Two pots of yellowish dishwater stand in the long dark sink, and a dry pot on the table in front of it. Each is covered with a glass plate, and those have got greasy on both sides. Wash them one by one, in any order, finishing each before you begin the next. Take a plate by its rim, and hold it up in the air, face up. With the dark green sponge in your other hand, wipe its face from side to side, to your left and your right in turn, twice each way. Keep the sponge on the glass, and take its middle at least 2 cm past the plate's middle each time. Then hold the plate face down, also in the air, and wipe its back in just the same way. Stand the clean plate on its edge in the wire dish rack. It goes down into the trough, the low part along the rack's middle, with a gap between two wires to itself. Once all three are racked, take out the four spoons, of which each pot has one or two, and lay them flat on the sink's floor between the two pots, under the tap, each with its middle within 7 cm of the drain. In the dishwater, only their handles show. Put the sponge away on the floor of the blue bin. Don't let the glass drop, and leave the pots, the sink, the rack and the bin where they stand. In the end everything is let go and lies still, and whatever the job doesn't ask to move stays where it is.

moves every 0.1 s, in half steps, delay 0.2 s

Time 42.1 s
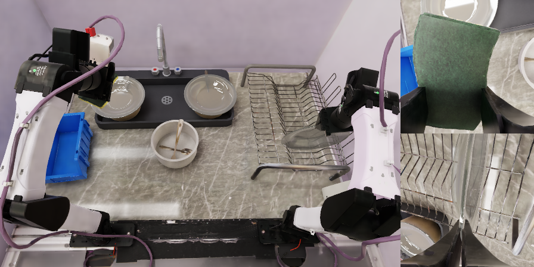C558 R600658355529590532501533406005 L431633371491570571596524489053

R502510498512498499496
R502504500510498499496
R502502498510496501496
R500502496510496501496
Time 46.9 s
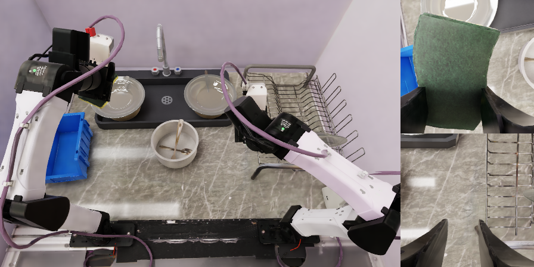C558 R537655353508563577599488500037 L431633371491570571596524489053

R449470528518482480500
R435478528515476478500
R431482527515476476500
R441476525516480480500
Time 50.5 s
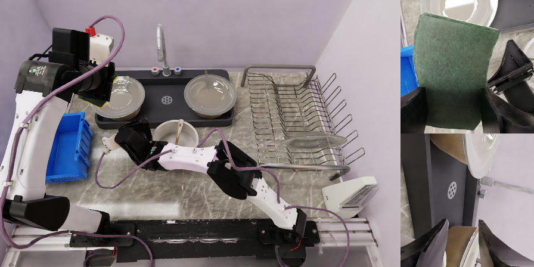C558 R446687376459536584493407537037 L431633371491570571596524489053

R458484505515490504500
R462480505513492506500
R462474505511492509500
R464472504511492509500
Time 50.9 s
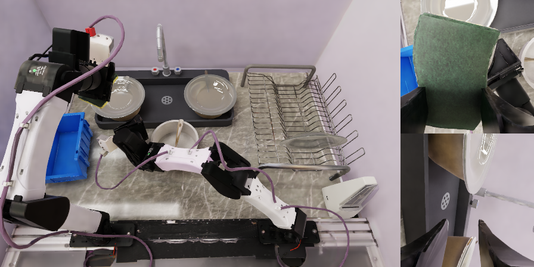C558 R442689378456533584488406531037 L431633371491570571596524489053

R464476502509492509500
R468476502509494509500
R474478501507496511500
R480476500505498511500
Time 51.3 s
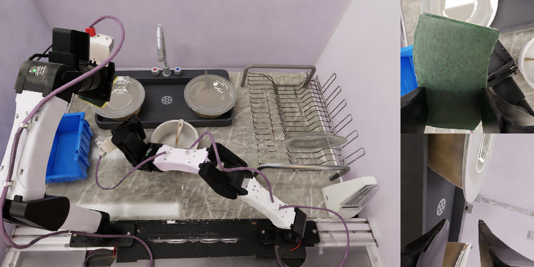C558 R439689379454531583486405527037 L431633371491570571596524489053

R482474498505498511500
R484472498506498513500
R484472498504500514500
R486474498503500512500
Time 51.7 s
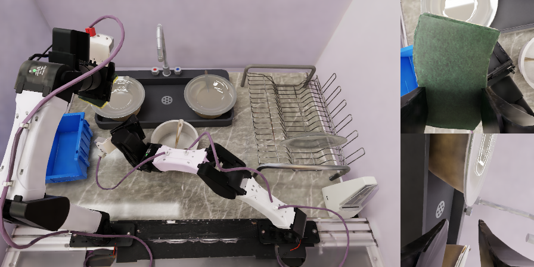C558 R438690379453530583485405526037 L431633371491570571596524489053

R490482499501500508500
R496494500
R502504502
R502506502
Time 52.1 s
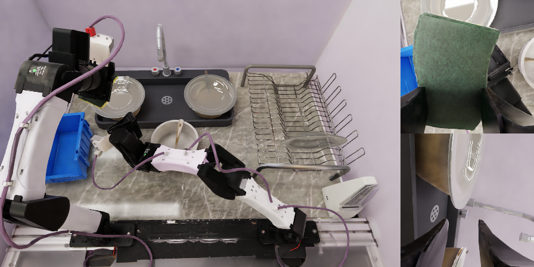C558 R435686379451526583489404524037 L431633371491570571596524489053

R502506502
R502504502
R502504502
hold
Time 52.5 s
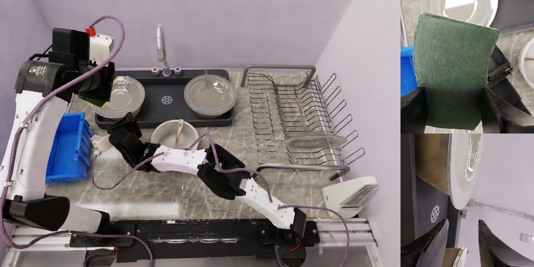C558 R435686379451526583490404524037 L431633371491570571596524489053

hold
R493516511500496500500
R489530524502494500500
R489530522502494498500
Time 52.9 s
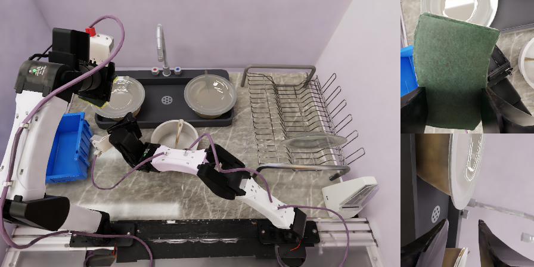C558 R435686379451526583490404525037 L431633371491570571596524489053

R487530528502492498500
R490518535502494500500
R490500537504494501500
R492494537504496501500
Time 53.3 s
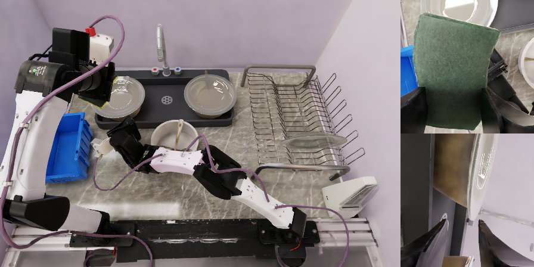C558 R433693380448528581488404526037 L431633371491570571596524489053

R494496531
R491496527
R493500525
R495504525501498494500
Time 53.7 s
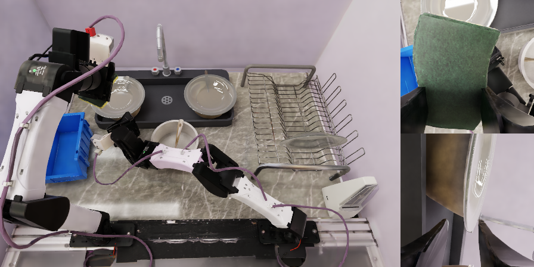C558 R430693384446526580491404525037 L431633371491570571596524489053

R499506524501500494500
R501508526501500492500
R505508522501500492500
R506506515501500492500
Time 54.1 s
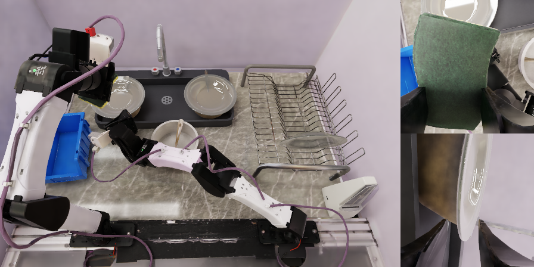C558 R428692386445524580492403524037 L431633371491570571596524489053

R509506511501500492500
R507502511501500494500
R507502511501500494500
R507502509501500494500
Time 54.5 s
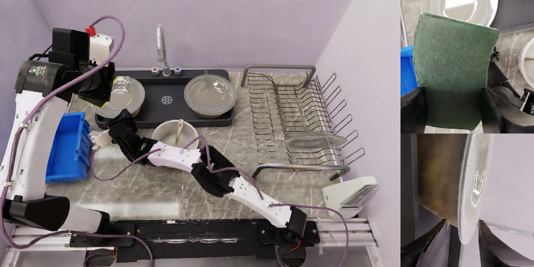C558 R428693387445525580491403524037 L431633371491570571596524489053

R507502509
R507502507
R504502503
hold
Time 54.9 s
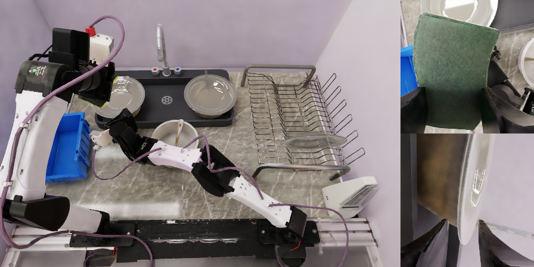C558 R428693388446526580490403524037 L431633371491570571596524489053

hold
hold
hold
R500502498500500500463
R500502498500500500463
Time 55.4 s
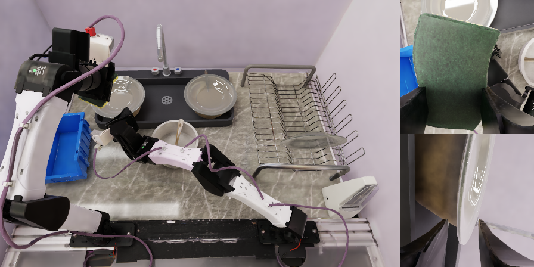C558 R429693389446526580489403524037 L431633371491570571596524489053

R500502498500500500475
hold
hold
hold
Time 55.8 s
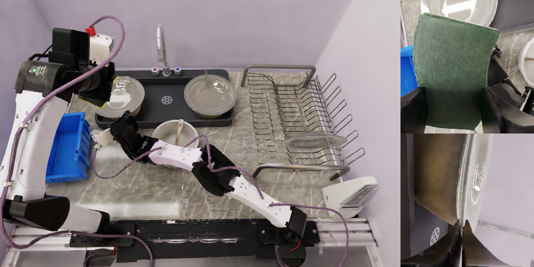C558 R429693389446525580489403523005 L431633371491570571596524489053

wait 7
R505474493
R511446491
R518418486
R524390485
R520388485
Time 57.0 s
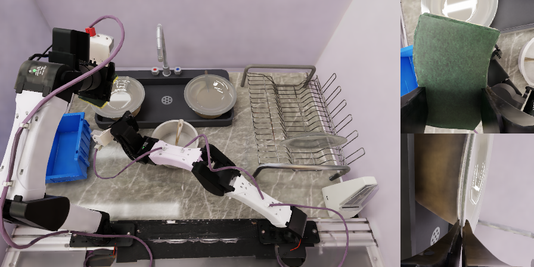C558 R429693389446526580489403524005 L431633371491570571596524489053

R530376478503504506496
R538370467503506510497
R539368471506508513497
R545364460508512517497
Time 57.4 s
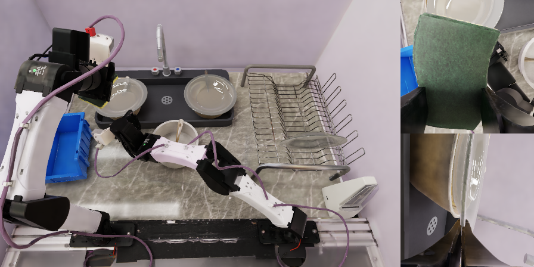C558 R433689386448532579484405528004 L431633371491570571596524489053

R556368449509518523497
R565366440509522527497
R547374458511520527497
R545374460514520531497 L518504496
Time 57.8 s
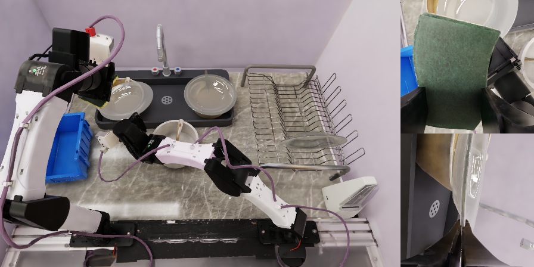C558 R441685380451537579480407531004 L431633371491570571596524489053

R554374461514520533497 L535508490
R571368451514522533497 L548510484
R556370465514520533497 L536512485
R534374484514518533497 L517512488498494498490
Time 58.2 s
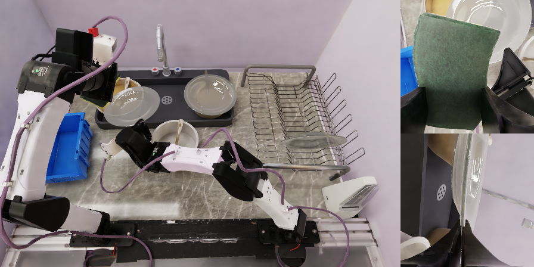C558 R448682371454538580481407533004 L434633370491570571596525487053

R538376483516514534497 L522518483498492498490
R555370469518512534497 L544522479498492498490
R575366453518510534497 L563526472496494499490
R557366469518512534497 L547522476496494499490
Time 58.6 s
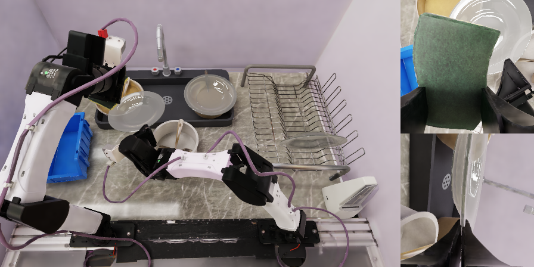C558 R453681365455538581482408534004 L440633369492569572596525487053

R530364482519512538497 L522520483496490500490
R528360480521506542497 L526526481494488501490
R548364468521500540497 L545532474494490503490
R545368474521502538497 L543534477492494503490
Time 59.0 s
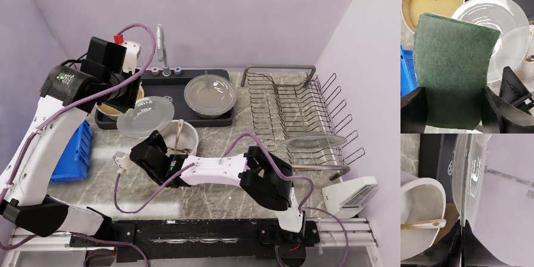C558 R461679358455540580480408534004 L449634366494568573596523486053

R540356469521498540497 L550540478490492503490
R512356484521500542497 L523538487491488505490
R512372486521500540497 L517536490491488505490
R521378477521492536497 L535536486493492505490
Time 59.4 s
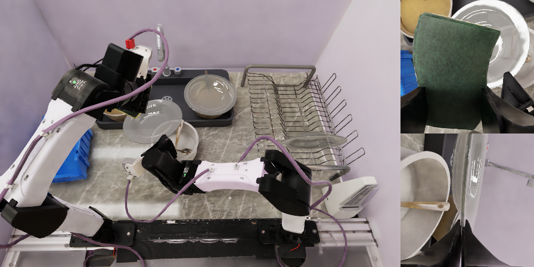C558 R470677352452539579479408533004 L457634363496568573596522485053

R538384463520484534497 L550538484493492505490
R550382449520478532497 L568544482493494505490
R535372457521480536497 L557540485493492505490
R520366465521482540497 L543532493497490504490
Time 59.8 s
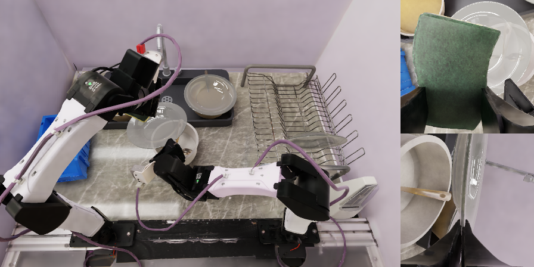C558 R477676347448539576477408531004 L464637361495569572596522485053

R511374472521484540497 L532522496500488504490
R513386476521486538497 L528518499500490504490
R511394478518488534497 L526518501500490504490
R506394483519490536497 L520518502499492504490
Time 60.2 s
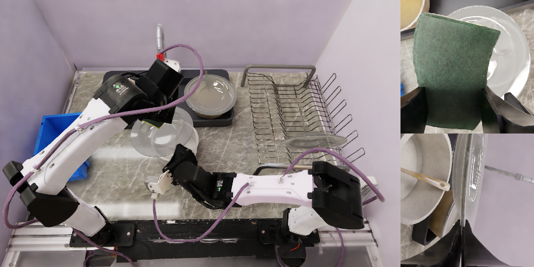C558 R483671340439537570475407527004 L473642360494571571596523485053

R501392488517492536497 L514516500499492504490
R499394490517492536497 L512514499500492504490
R499394492517494536497 L510512499500494504490
R499396492517494536497 L510514499501494506490
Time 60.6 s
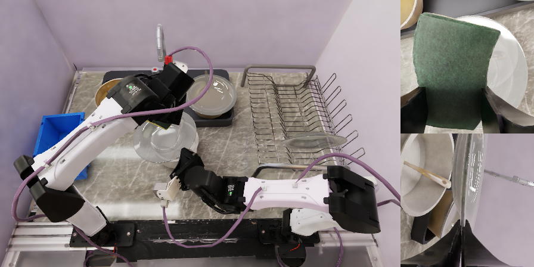C558 R487671336435536567473407524004 L478644360494571570597522486053

R499396492515494536497 L512514501499494506490
R495398495515496536497 L508512501499494506490
R492398499515498536497 L504510500499494504490
R488402503514500535497 L496508497499494506490
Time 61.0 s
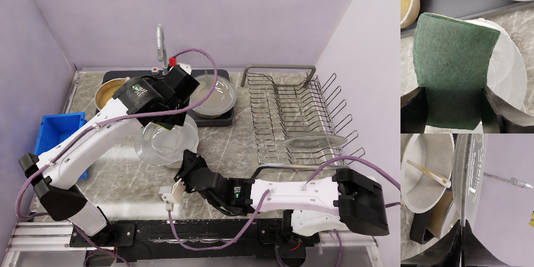C558 R489670334432535564473406523004 L480645360494571571597522487053

R488404503514502535497 L492506497501494506490
R489404505514502535497 L492508497499496506490
R489404505514502535497 L492508497499496506490
R489406507512502535497 L494508497499496506490
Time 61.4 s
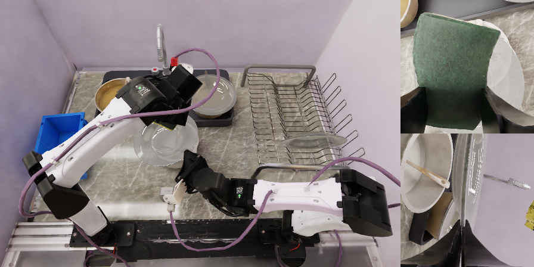C558 R489669334431535564473406522004 L481645360493570571597522487053

R489416507512504533497 L496508497
R489432507509504527497 L498506498
R489448507507504521497 L498504500
R491462505504502516497
